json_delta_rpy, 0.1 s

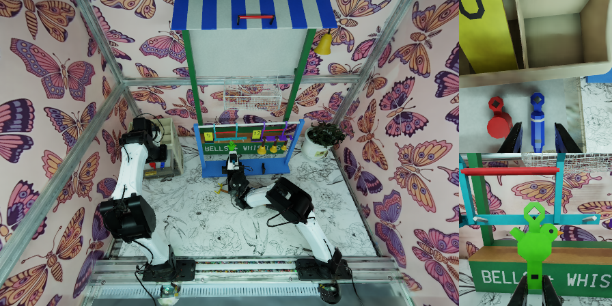R 460 52 181, 99 6 13, 6 -100 0, 11. L 402 368 238, 42 2 -91, 6 -100 0, 29. Camera -115 62 903, 63 0 -78, -1 -100 -1

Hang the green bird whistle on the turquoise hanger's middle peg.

{"right": {"position": {"x": 2.0, "y": 0.4, "z": -1.3}, "grip": 0.06}}
